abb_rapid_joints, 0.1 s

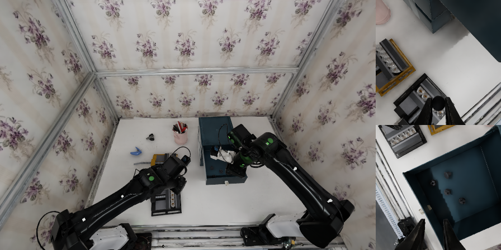R joints 32 80 91 -86 -7 -31, 206 -141 256, 16 26 -95, 90 -43 3, 24. L joints -51 72 60 -46 -4 -9, 207 63 172, 39 -35 -85, -66 -75 1, 15. Camera -114 34 904, 66 -2 -75, -5 -100 -2
T_ROB_R: MoveAbsJ [32.0,80.2,90.7,-85.7,-7.4,-30.7], vmax, fine, tool0;
T_ROB_R: g_MoveTo 24.4;
T_ROB_L: MoveAbsJ [-51.1,71.9,59.7,-45.9,-3.8,-8.9], vmax, fine, tool0;
T_ROB_L: g_MoveTo 15.0;

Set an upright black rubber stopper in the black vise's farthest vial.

T_ROB_R: MoveAbsJ [29.4,87.1,90.6,-80.8,-6.9,-39.4], vmax, fine, tool0;
T_ROB_R: g_MoveTo 23.6;
T_ROB_L: MoveAbsJ [-47.8,66.8,45.3,-35.2,-12.3,-21.6], vmax, fine, tool0;
T_ROB_L: g_MoveTo 0.0;
